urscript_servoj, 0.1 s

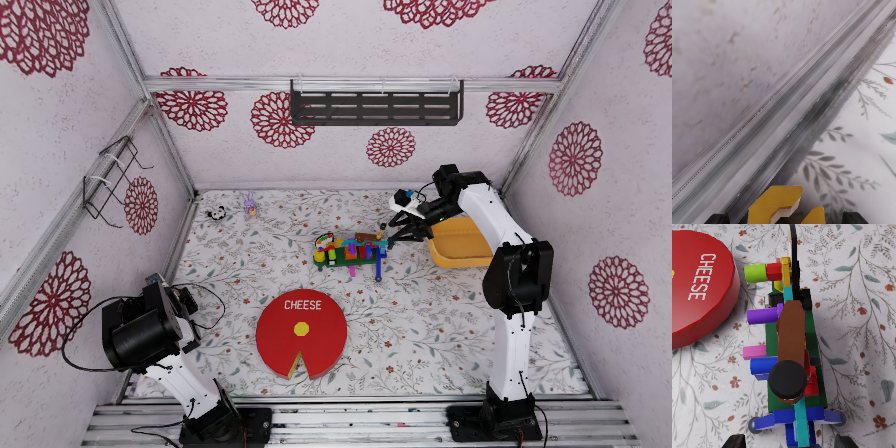R joints 8 126 118 -75 -53 -78, 423 -105 188, -3 80 -60, 100 2 -3, 42. L joints 34 104 22 52 -3 -1, 315 526 16, 69 52 -50, 60 -80 0, 52. Camera -129 61 885, 64 -1 -77, -1 -100 0
servoj([0.1333, 2.1963, 2.0645, -1.3062, -0.9305, -1.3530]) # right
rq_move(133) # right
servoj([0.5896, 1.8192, 0.3753, 0.9071, -0.0594, -0.0238]) # left
rq_move(102) # left

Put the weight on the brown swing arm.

rq_move(132) # right
servoj([0.5901, 1.8220, 0.3803, 0.9053, -0.0585, -0.0227]) # left
rq_move(101) # left
